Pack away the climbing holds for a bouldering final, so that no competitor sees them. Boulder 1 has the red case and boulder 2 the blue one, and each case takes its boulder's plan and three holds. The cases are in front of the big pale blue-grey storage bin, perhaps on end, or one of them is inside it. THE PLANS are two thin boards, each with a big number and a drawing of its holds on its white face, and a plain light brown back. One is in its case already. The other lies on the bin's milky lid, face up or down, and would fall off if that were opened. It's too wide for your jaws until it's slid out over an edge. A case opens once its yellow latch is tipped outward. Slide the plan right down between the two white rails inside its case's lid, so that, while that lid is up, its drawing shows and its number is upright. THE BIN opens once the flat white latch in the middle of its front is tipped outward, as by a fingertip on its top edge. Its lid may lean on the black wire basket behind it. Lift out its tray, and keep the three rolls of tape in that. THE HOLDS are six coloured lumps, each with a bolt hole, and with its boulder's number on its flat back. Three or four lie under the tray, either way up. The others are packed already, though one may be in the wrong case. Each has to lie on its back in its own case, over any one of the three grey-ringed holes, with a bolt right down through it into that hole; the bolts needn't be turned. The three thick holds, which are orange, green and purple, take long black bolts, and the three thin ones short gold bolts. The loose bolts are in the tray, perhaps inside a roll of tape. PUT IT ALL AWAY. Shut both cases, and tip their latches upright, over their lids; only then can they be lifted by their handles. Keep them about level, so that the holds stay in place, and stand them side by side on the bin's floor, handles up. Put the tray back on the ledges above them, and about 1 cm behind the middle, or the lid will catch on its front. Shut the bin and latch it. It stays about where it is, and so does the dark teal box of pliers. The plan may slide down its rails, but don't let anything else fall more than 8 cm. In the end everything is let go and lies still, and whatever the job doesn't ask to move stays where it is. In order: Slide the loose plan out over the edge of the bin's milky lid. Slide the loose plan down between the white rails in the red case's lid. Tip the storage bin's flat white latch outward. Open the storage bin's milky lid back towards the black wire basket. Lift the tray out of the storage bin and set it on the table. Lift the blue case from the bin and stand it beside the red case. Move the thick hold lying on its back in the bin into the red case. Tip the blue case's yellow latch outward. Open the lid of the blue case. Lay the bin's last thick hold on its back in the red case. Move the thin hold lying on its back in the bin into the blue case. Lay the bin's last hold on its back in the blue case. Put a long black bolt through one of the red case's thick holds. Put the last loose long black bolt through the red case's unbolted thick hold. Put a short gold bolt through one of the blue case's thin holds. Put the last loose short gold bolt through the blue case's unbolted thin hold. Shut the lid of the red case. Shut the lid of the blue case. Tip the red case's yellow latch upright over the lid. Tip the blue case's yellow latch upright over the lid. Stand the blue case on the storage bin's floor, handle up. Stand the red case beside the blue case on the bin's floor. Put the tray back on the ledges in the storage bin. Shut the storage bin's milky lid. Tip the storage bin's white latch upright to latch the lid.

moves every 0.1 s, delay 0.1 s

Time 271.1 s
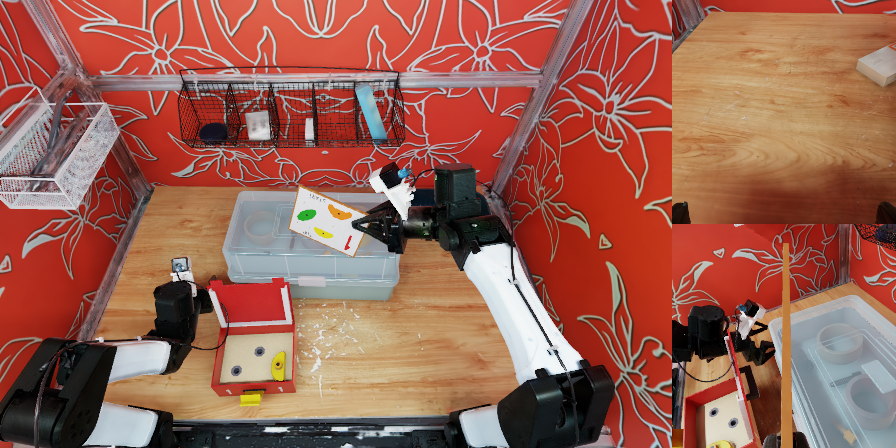C550 R504630363407526525530518594004 L404700373481541589598508518096

hold
hold
hold
R500503500
R500503500
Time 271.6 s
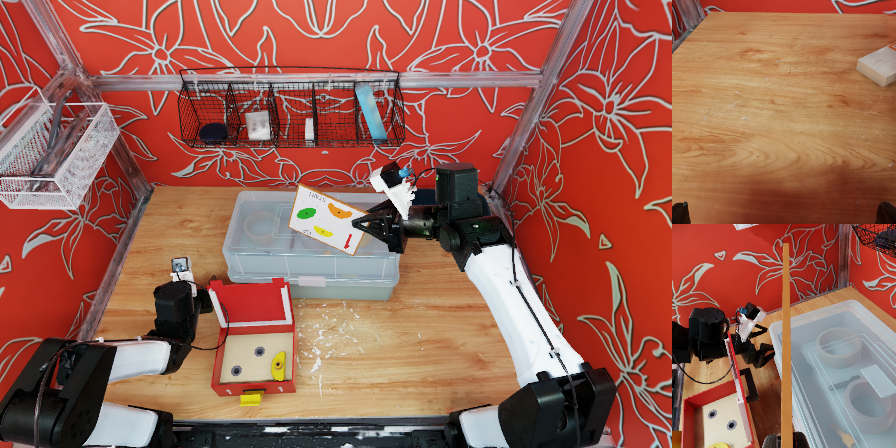C550 R504629362407525525530516594004 L404700373481541589598508518096

R500503500
R500503500
R500502500
hold
hold
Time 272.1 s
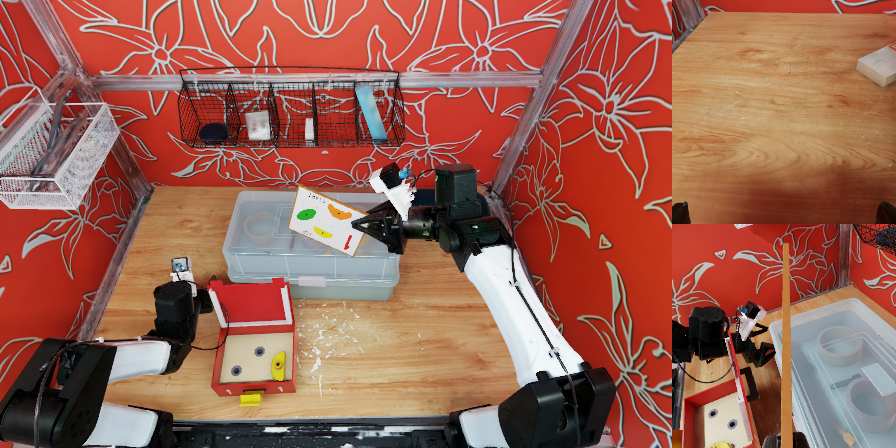C550 R504629362407526525530517594004 L404700373481541589598508518096

hold
R501497501498501504497 L500486506502502496500
R501493502496502509497 L500472512504504491500
R500489503494503513497 L501459517506505487500
R501487503494504516497 L503450520508506485500
R502485503494505517497 L507454518506508484500
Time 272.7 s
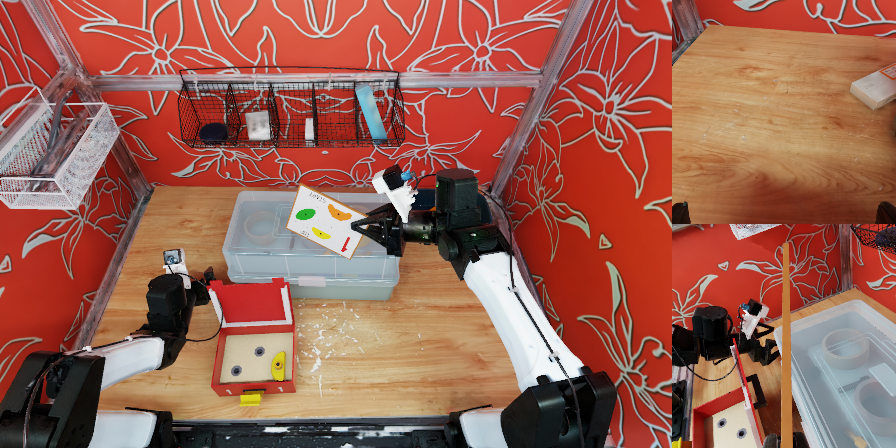C550 R504630362405520525530524592004 L403691377485537592599500516096

R503485503495505517497 L508461514504509484500
R503483504495505518497 L512462513503509483493
R504482504496505518497 L515460512504508483493
R504482504496506518497 L517458512504508483495
R505481504496507518497 L520456509505507483493
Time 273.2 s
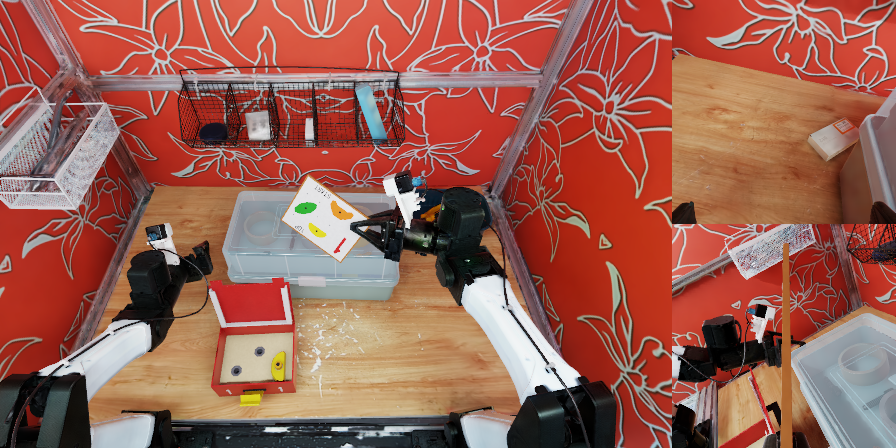C550 R504630361404504529528541587004 L406676383499532595598481508090

R506481505496508518497 L523456507505507482493
R506481506496508518497 L526456505505507482500
R505482507496509518497 L531457500505508483493
R505482507496509519497 L535458495504508483493
R506483507495509519497 L535459492504508483500
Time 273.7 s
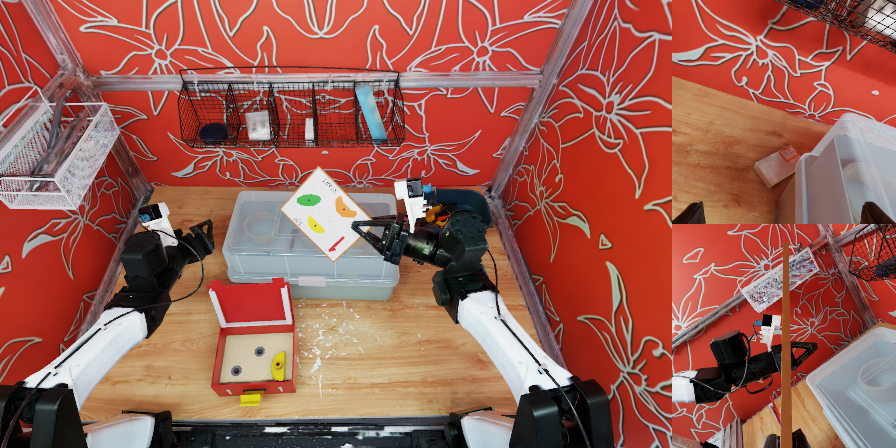C550 R505628361406489533522553581004 L415662386511525596592462499079

R507482508495510519497 L536460488504508484494
R508483508495510520497 L535463486504507484494
R508484509495511520497 L535465483504507484500
R509485509494511520497 L534466481505507484493
R510485510494511520497 L533467480505506485493
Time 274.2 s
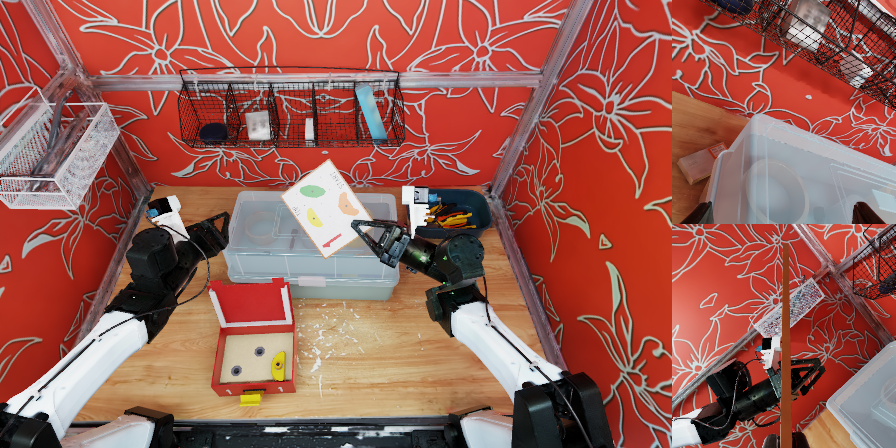C550 R505627360412475540515565575004 L430651382527518595583446487071

R511486510494511520497 L532467480506505485500
R511488510493511520497 L531470479506504485494
R511489510493511520497 L530471478507504484494
R512489510493511520497 L528472477508503484500
R512490511493511520497 L527475476508503483493
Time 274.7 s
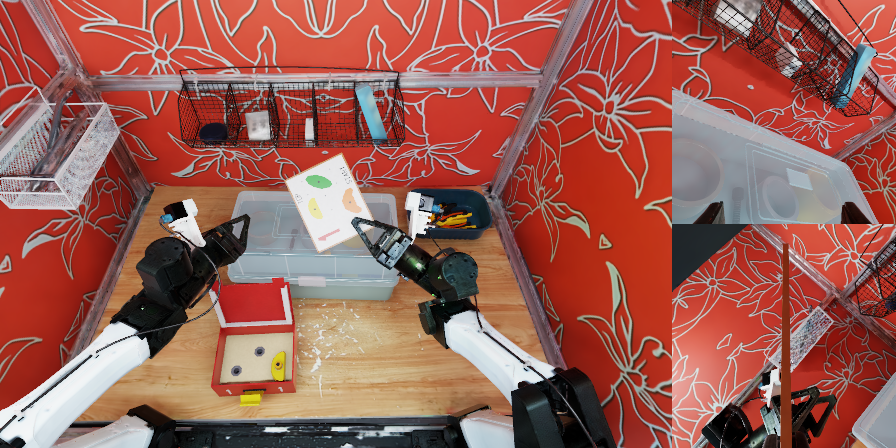C550 R505625360421462548506574567004 L447642373540508591570434475061

R513491511493511520497 L527479475507503484493
R513492511492511520497 L526480475507503484500
R512494511492511520497 L525479474508503483494
R510496510491512520497 L524479473508502482494
R510497510491512519497 L523478473508502482500
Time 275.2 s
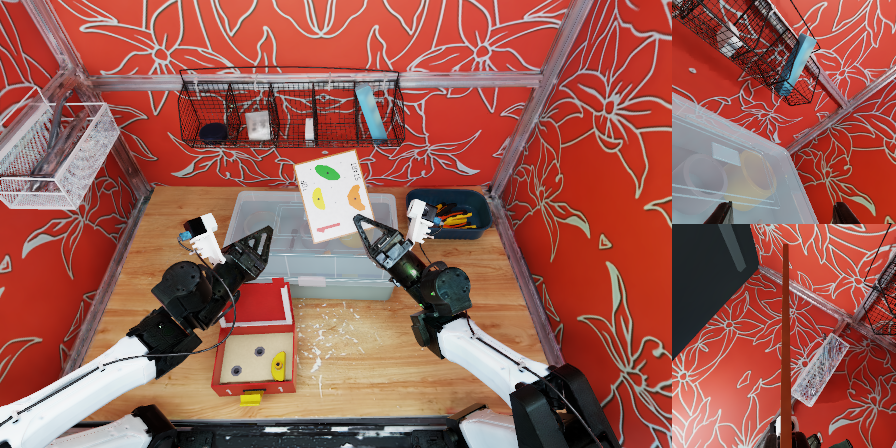C550 R506623360433452557494580560004 L462638362550495587556425464051

R510499510490512519497 L523477474507502482500
R511499511490512519497 L523479475507503482500
R510500511491512519497 L523481475506503482500
R510501511493510514497 L522482477505503482500
R511502512495509509497 L519481481505502482500
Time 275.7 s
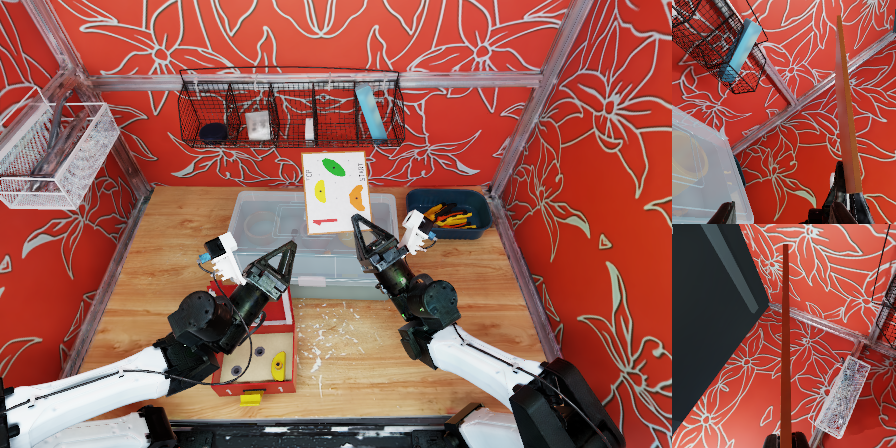C550 R505622359446446565482583553004 L474634351555481582539420455049

R511502511497508505497 L514481485504502483500
R508502509498506503497 L510482488504501485500
R506503508498505502497 L506482497503500489500
R505503507498504501497 L503483504502499492500
R503503506499503501497 L502483508502499494500
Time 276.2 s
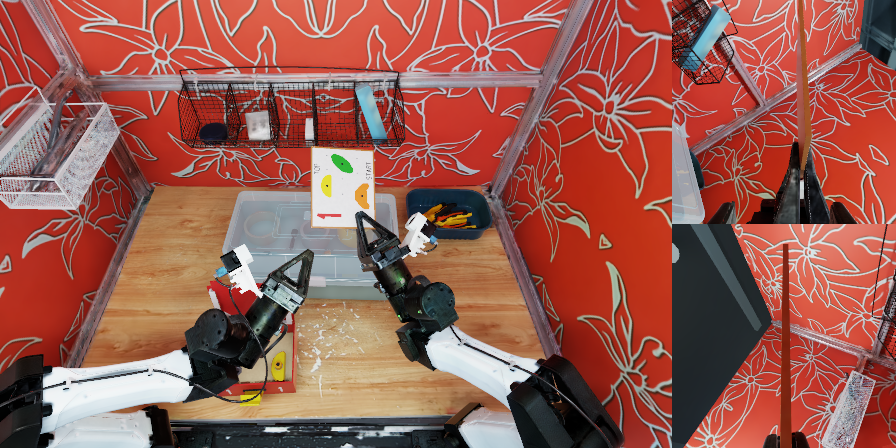C550 R507622360454445569479583552004 L484631344555470578524416451049

R502503504 L502482508502499495500
R501502503 L502484509502500496500
L503486508501500497500
R501498500 L504487508
L505488506
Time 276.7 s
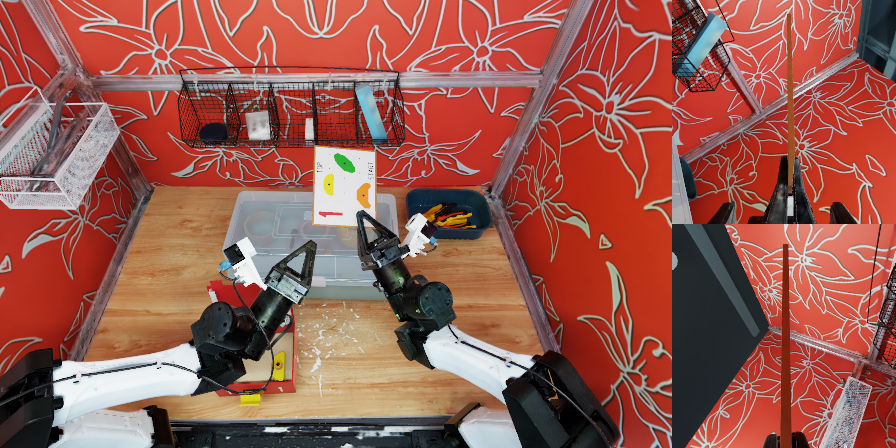C550 R508623362456445571479583551004 L485628347553468579522416451049

L504491504
L503493502
L503494501
L502494501
L502494501
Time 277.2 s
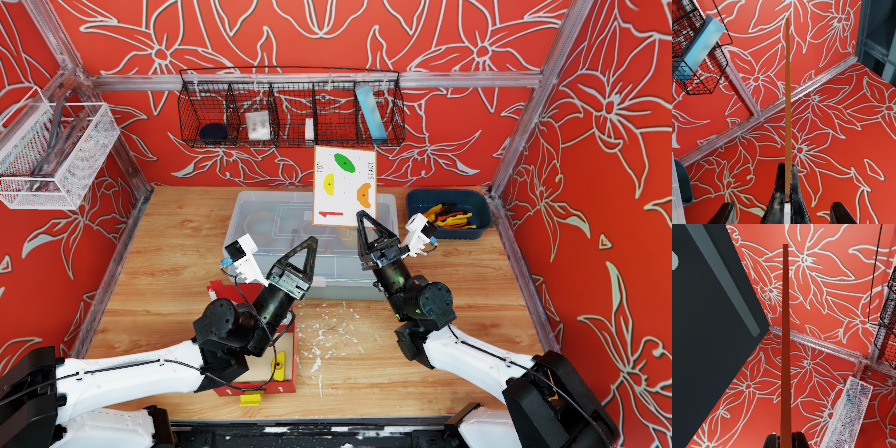C550 R508623362456445571479583551004 L485627348552467579522416451049

L502495501
L502497500
hold
L501502501
L501501501
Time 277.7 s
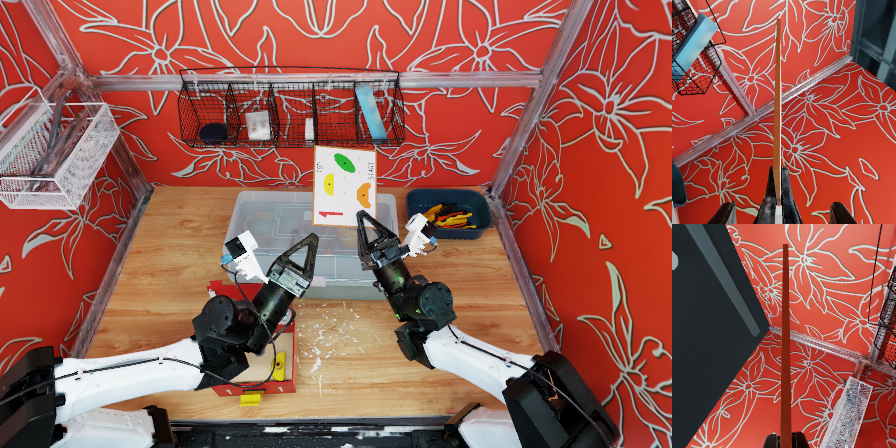C550 R508623362456445571479583551004 L486625348553466578520416450049

L500501501
hold
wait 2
L506496509
L512493516
L513493517501500499500
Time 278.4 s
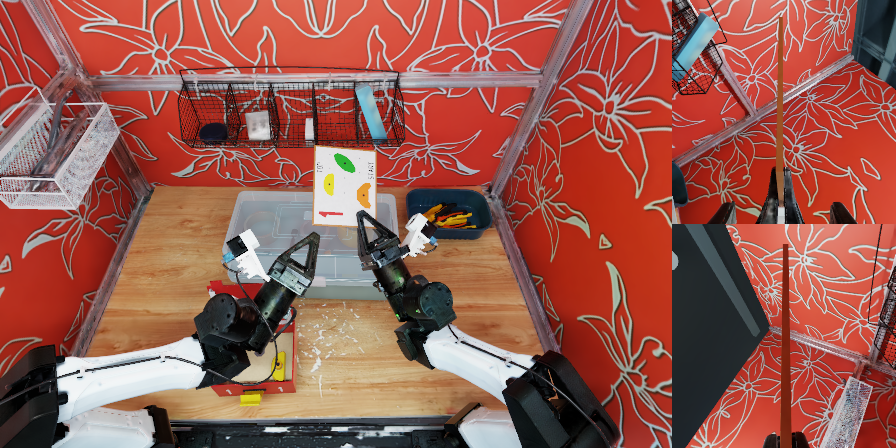C550 R508623362456445571479583551004 L487625350553466578521416450049

L512495515
L510497512
L508494511
L507494509
L505497505
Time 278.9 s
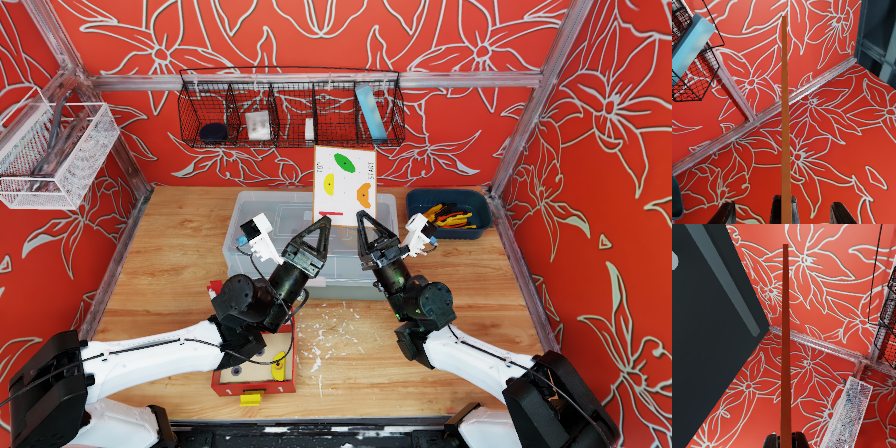C550 R508623362456445571479583551004 L491623357552466578521416449049

L505498505
L505499505
L505497507
L505497507
L504499505
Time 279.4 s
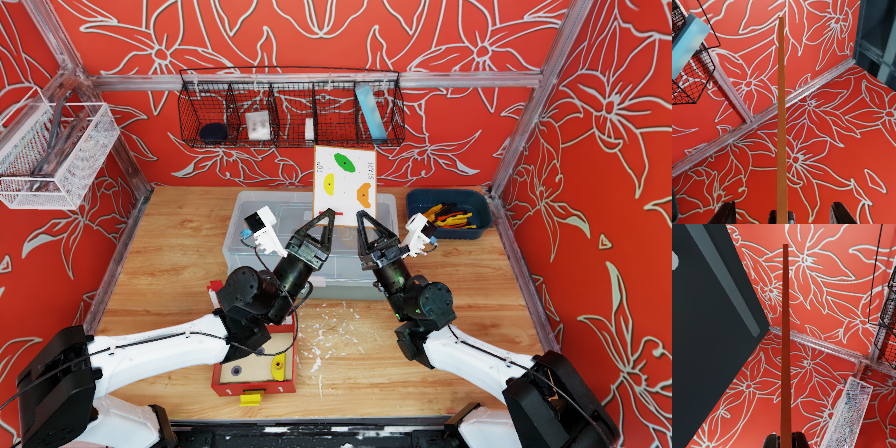C550 R508623362456445571479583551004 L493621359552465578520416449049

L503500503
L501501501
hold
hold
hold
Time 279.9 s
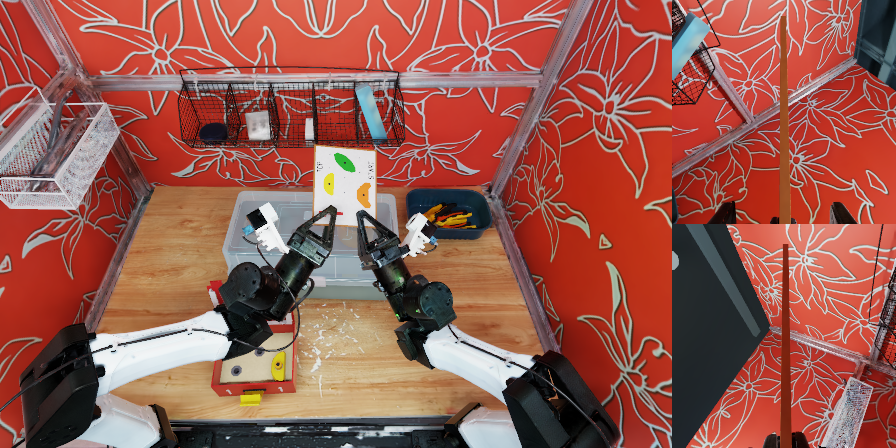C550 R508623362456445571479583551004 L494621360553466578520416449049

hold
L500499500500500499460
L500499500500500499460
L500499500500500499471
L500500500500500499492
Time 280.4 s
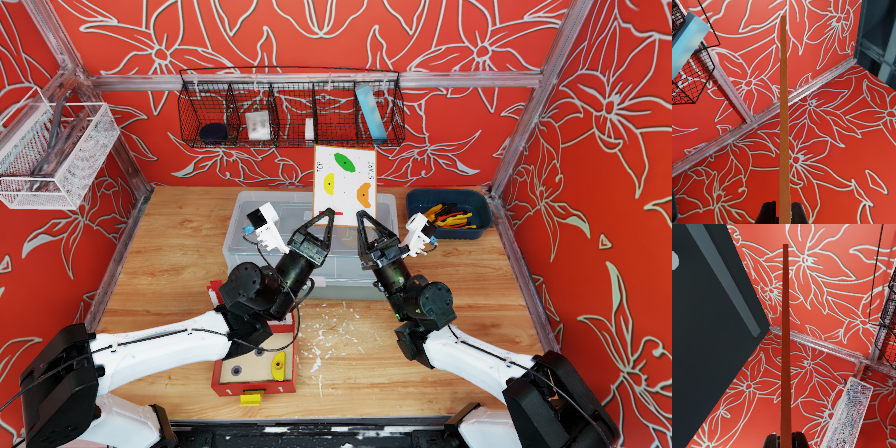C550 R508623362456445571479583551004 L494621360553466578520416449009

hold
hold
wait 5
R500500499500500500527
R500500500500500500527
R501500500500500500520
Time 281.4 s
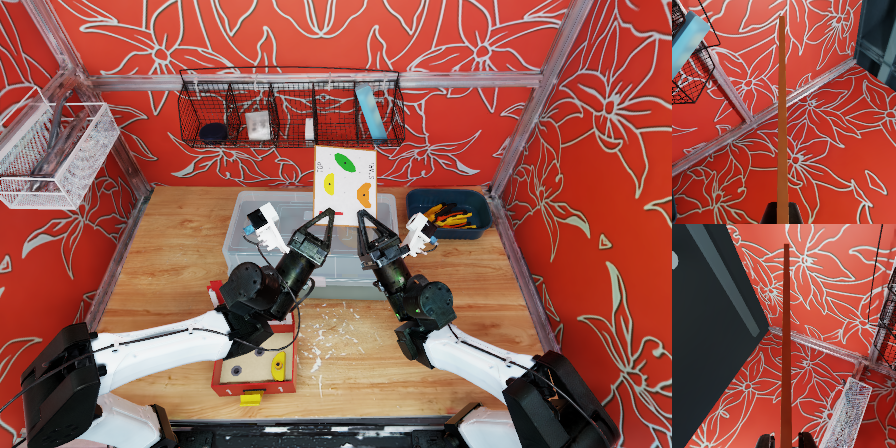C550 R508623362456445571479583552010 L494621360553465578519416450004

L499497499
L499497499
L499498499
R506510489 L499498499
R513518479 L499498499
R519526469 L499498499
R515520476
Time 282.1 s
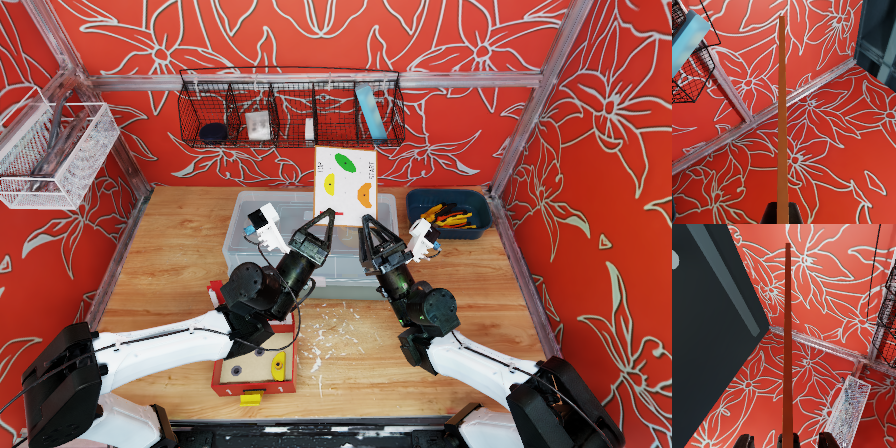C550 R510626358456445571479583551029 L494621361553465578519416450004

R510516476503501495500 L499499499
R506516473507502490500 L498499500
R501517473510502484500 L497497499505501507497
R496513477514502480500 L496496498509503513497
R492510481516502477500 L493494497512506519497
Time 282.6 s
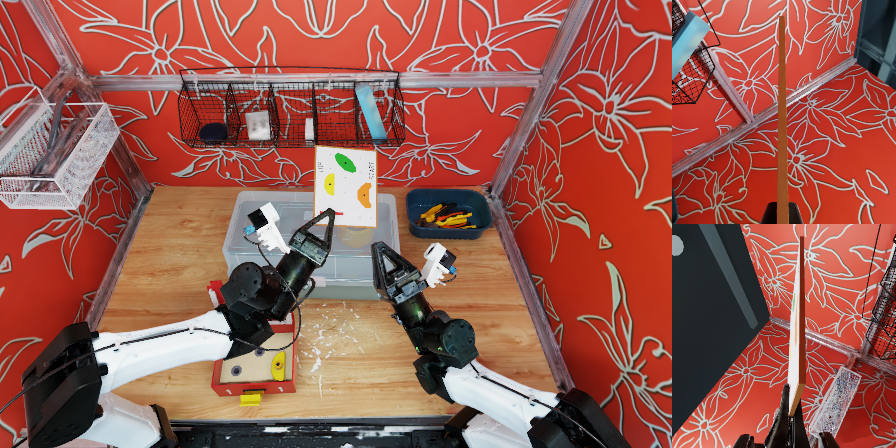C550 R514630348453444568486581557029 L494621361553465577521417448004

R491511483516503476500 L490495497514508523497
R492512483516503476500 L491501496514510525497
R491513484516503475500 L495508494513512527497
R490517486515503474500 L499515492512513529497
R489518487514503474500 L500518491511513530497
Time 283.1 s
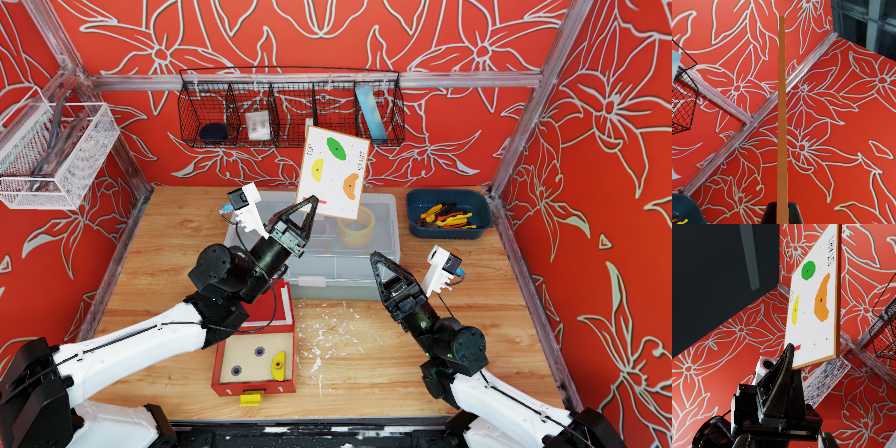C550 R513628341441442556506566575029 L486614362564464568534435432004

R489520488514503474506 L499518489511512529497
R489521489514503474506 L497517488511512528497
R489522491513503474505 L496514487512512527497
R489522491513503474500 L495512487513511526497
R489521492514503475500 L495510485513511526497
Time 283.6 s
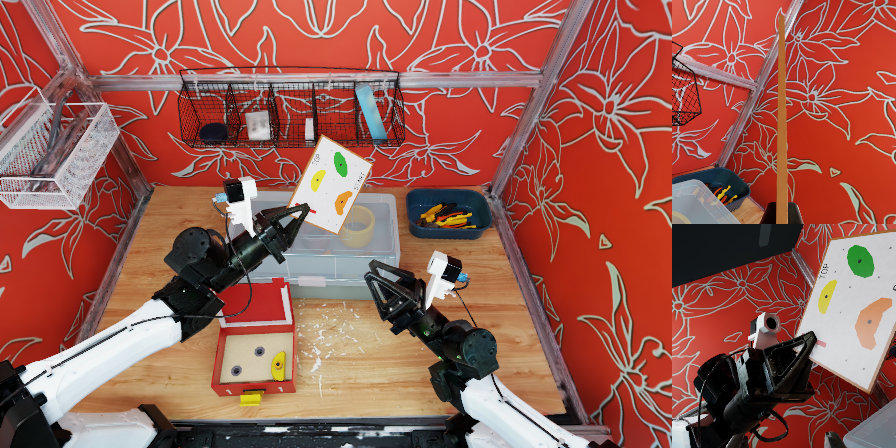C550 R510629335428448546524544587036 L482618360580478556544459420004

R490519494514503475500 L494509484514512525497
R491518495515503476500 L492511484514512525497
R492516495516502476500 L491513484514512524497
R493516495516502477505 L491516483514512524497
R494516496516502477505 L490517482514512524497
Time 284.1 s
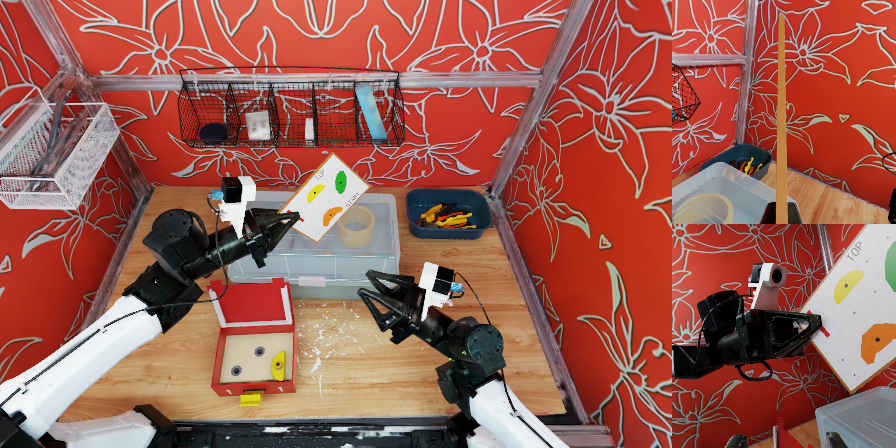C550 R508632331417460539535516592037 L478619357589494544544488411004

R496516497516501477500 L489518481514512523497
R497517498516501477500 L488518480514512523498
R497519499516501477500 L488520480514512522498
R498519497516500478500 L488521480514512522498
R499519498516500478505 L488522480514512522498
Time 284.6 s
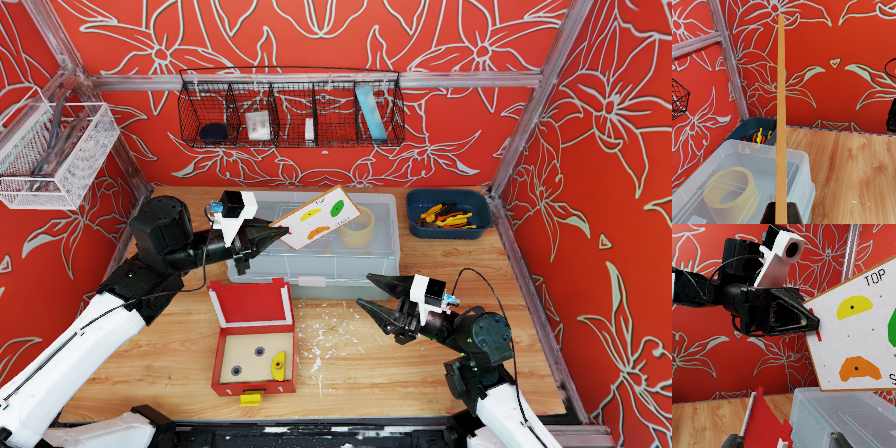C550 R508633329410472533538487592040 L474623353593509536534514407004

R501519500516500478505 L488522480514512522498
R502517500516500478500 L489520480513512522498
R503515501516500479500 L489520481513512522498
R501514500516500479500 L490520483511512523497
R500514501516499479500 L490523485510512523497
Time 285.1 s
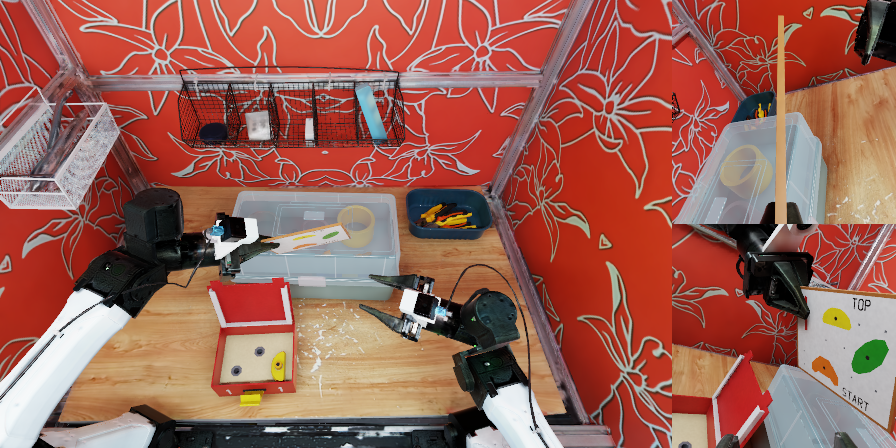C550 R508635328405489529531453583044 L469627348592528529514544411004

R492515504510499484500 L491524487507511521498
R487517507504500489500 L491525488504508518497
R484519509499501494500 L492522489502506515497
R485514509498502496500 L493519491501505512497
R489509510498504498500 L495516492500504509497
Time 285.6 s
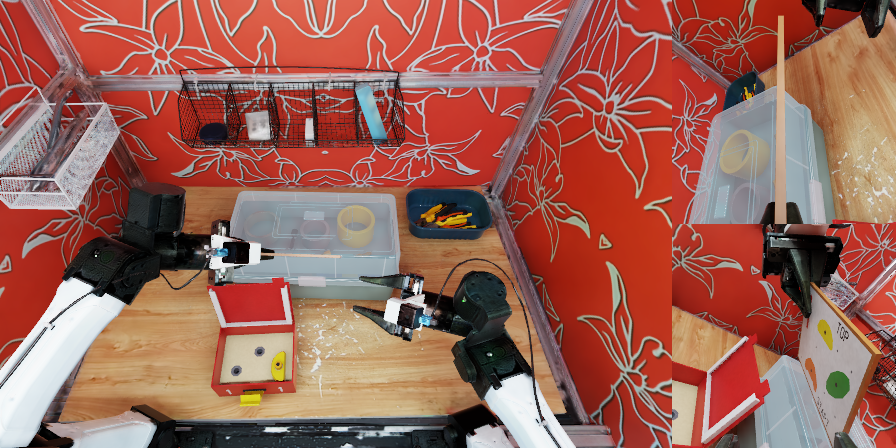C550 R505637328403499525521438576044 L467630345587542524495557418004

R493506509498504498500 L496513494498503507497
R497503508499504499500 L496512493499503508497
R499501507500504499500 L495511492500504509497
R500501505 L495512491501505510497
R499501504 L495514490501506511497
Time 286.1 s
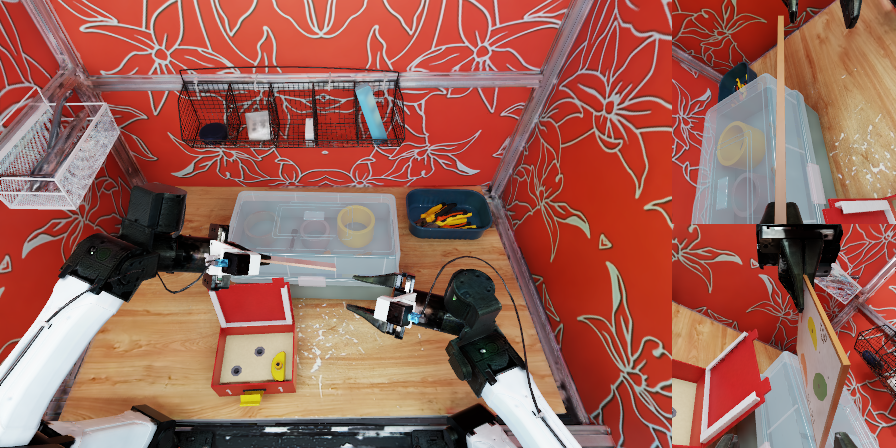C550 R502638330404501527521439576044 L465632343584549524486562423004

R499502503 L496513491499504509497
R499502503 L497512493497503506497
R500503502 L498509495496501504497
R500502501 L499507495495501502497
L500506496495500502497
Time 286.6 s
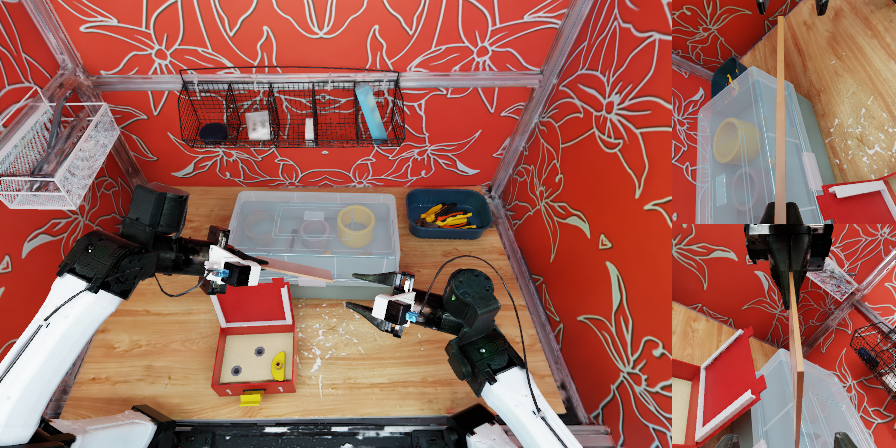C550 R502638331404501529522438575044 L464634342581555523478564426004

L500506496495500501497
L500505496495500501497
L500504497496500500497
L501502498
hold
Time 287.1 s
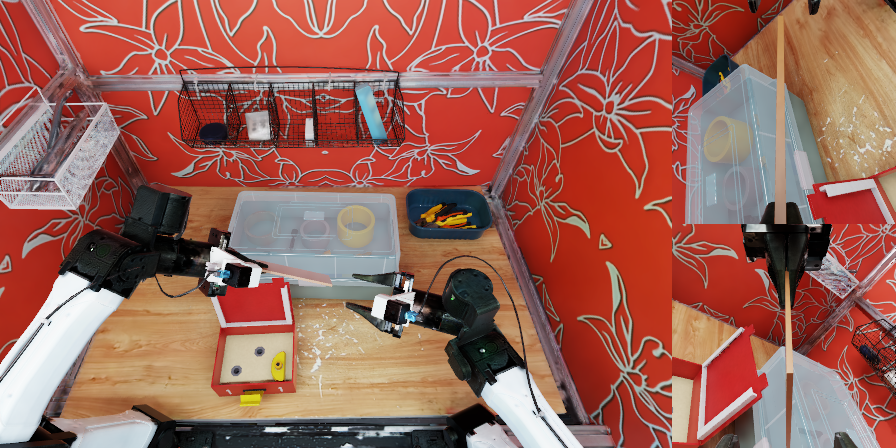C550 R502639331404502529522439576044 L464636341580557521477561424004

hold
hold
hold
R489497506500499501500
R481495511
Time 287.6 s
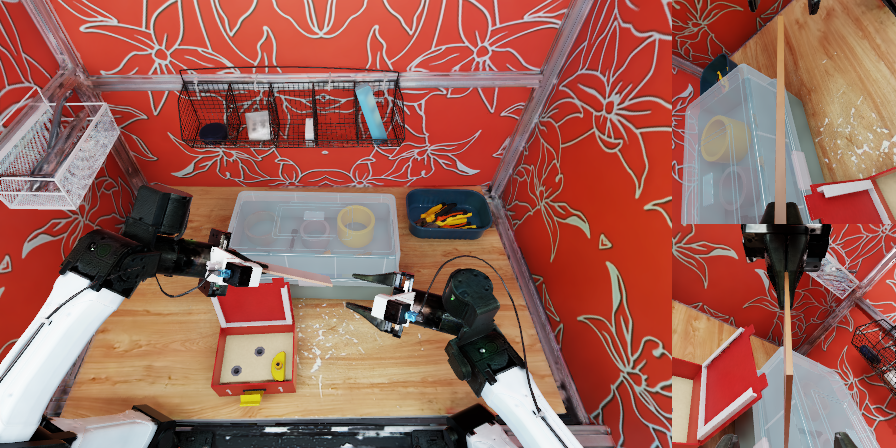C550 R502639331404502529522439576044 L464636341580557521477560423004

R480495514
R482496514
R485496511502502502500
R485493508503502503500
R488493508502502503500
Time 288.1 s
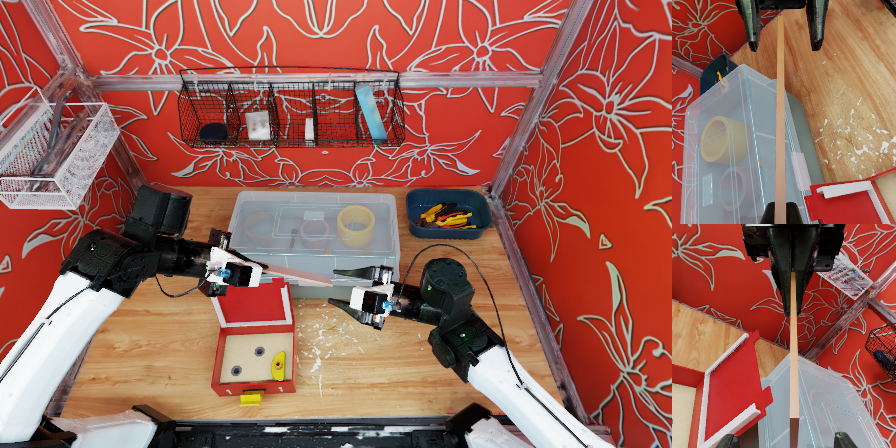C550 R493640334403504526518441578044 L464636341580557521477560423004

R491494507502502503500
R492495506502502503500
R492495505501502503500
R492496505501502502500
R494496505500502502500
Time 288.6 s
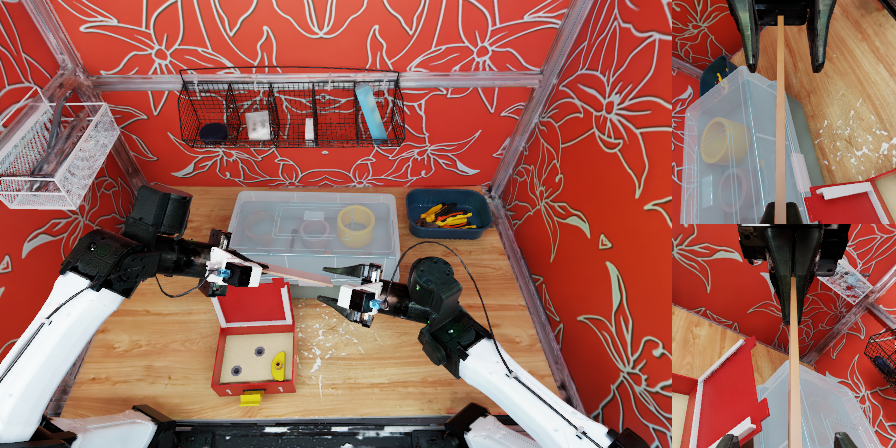C550 R489640335403503526519439577044 L464636341580557520477560423004

R496496504500502502500
R498497502500502502500
R499497502
R500497502
R501497502
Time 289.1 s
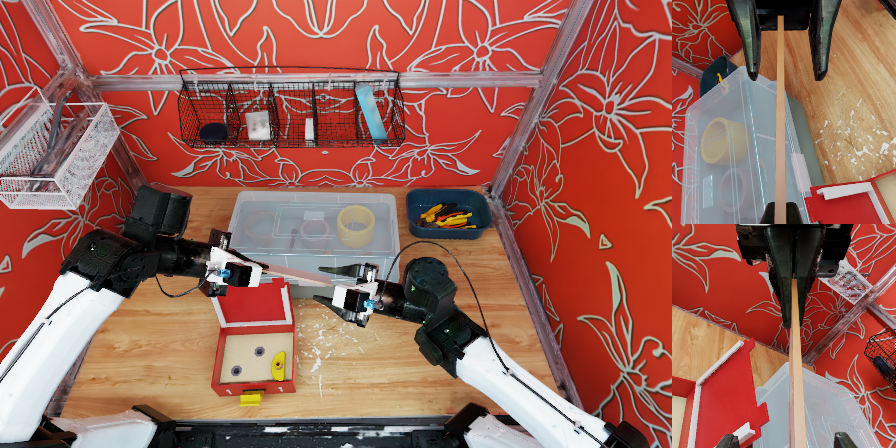C550 R488640335404503527519439577044 L464636341580556520477560423004

R500498502
R500497502500501502460
R500498501500501502460
R500500501500500501476
hold
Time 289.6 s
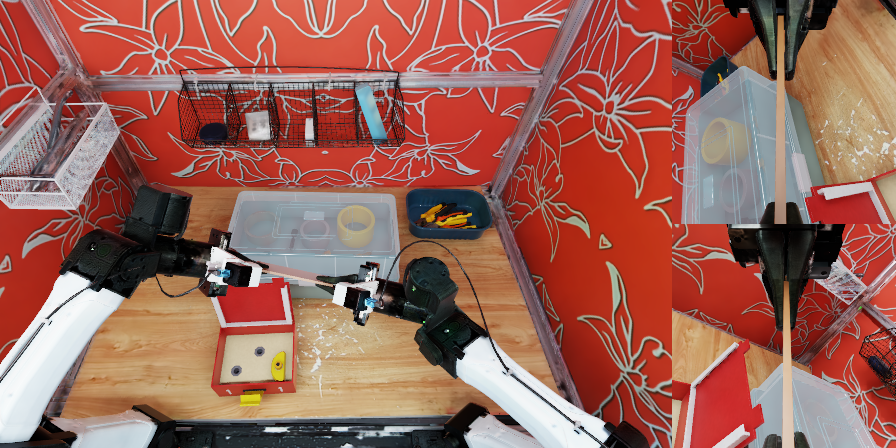C550 R488639336404501528521439577004 L464636341580556520477560424004

hold
hold
hold
hold
hold
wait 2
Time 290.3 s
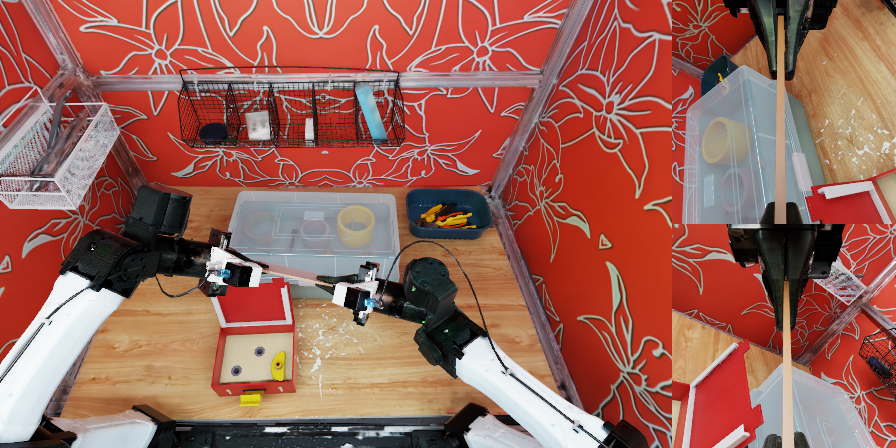C550 R488639336404501528522439577004 L464636341580557521477560424004

hold
L500500500500500500527
L500500500500500500527
L500501500500500500520
L499502500
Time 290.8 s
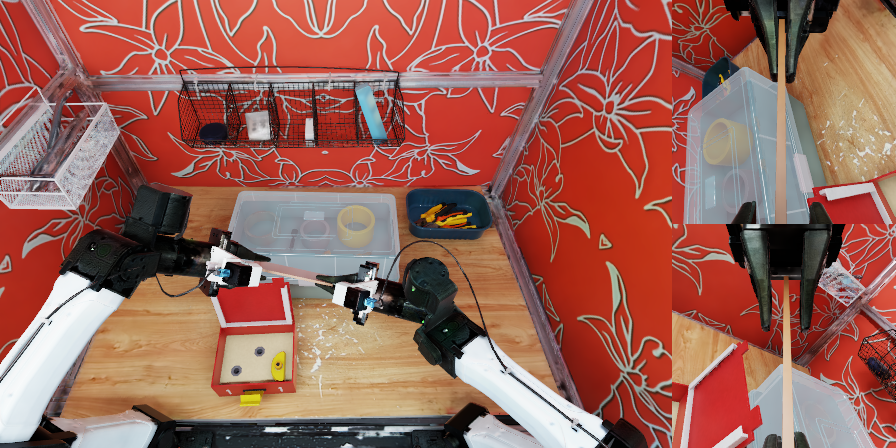C550 R487639336404501528522439576004 L464635341580556521477561424029

L499502500
L499502500
L486494496
L474486493
L464477490
L473480489
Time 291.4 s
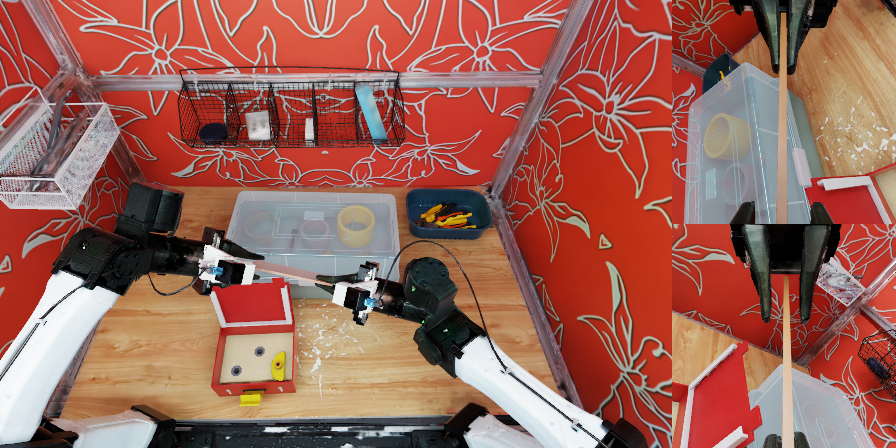C550 R487639336404501528522439576004 L461634341580556521478560423030

L472490485499501504500
L467499484498498507500
L464499488499495508500
R496496501495498500497 L467512487500494510500
R490492503489496500497 L471526485500493512500
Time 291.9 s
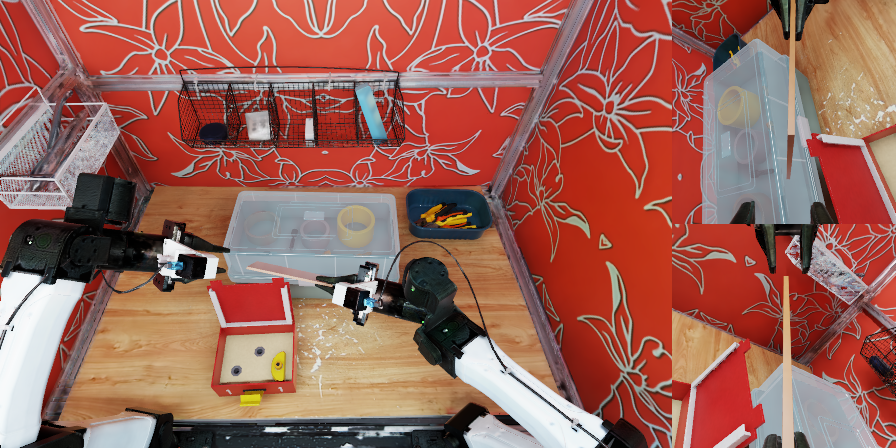C550 R487640336404502528521440577004 L447628340576558528481562424030

R487488505487495500497 L471534487500491514500
R486483507485495500497 L469538490500490516500
R486483506485494500497 L467539494501489517500
R485484505484493500497 L466541496501489518500
R481486507480492499497 L474529499502492514500
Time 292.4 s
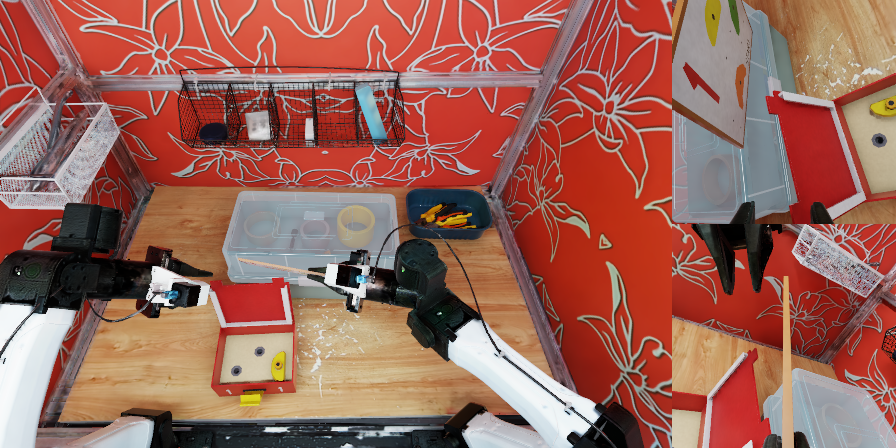C550 R483636339403506522517453587004 L438640335565568534481558421030

R478486509477491498497 L482515501502495510500
R473485511475490498497 L489506503502497507500
R471486512475489498497 L491504503502498506500
R468490511474489498497 L492504502501498505500
R468492509474489498497 L493504501501499504500
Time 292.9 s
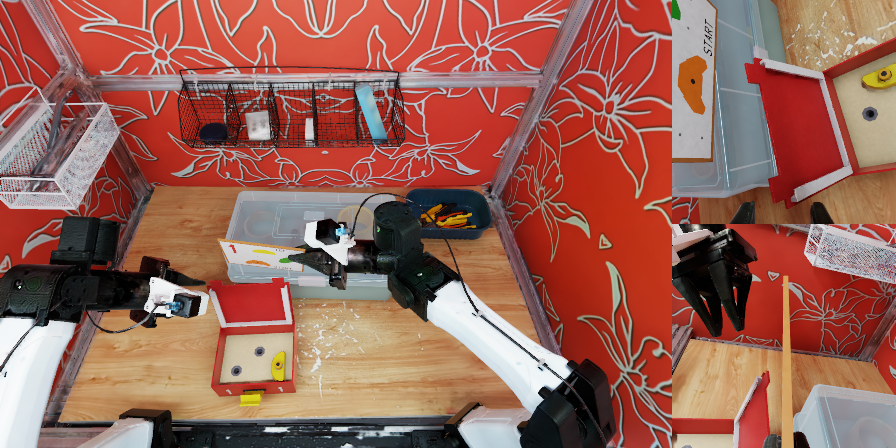C550 R475630345401512510508477597004 L434644335558572538480558421030

R477495503480492498497 L495503500500499503500
R479498501480492498497 L497502499
R480499501481492498497 L498502498
R481498501484492499497 L499501498
R486505500489494499497 L500501498
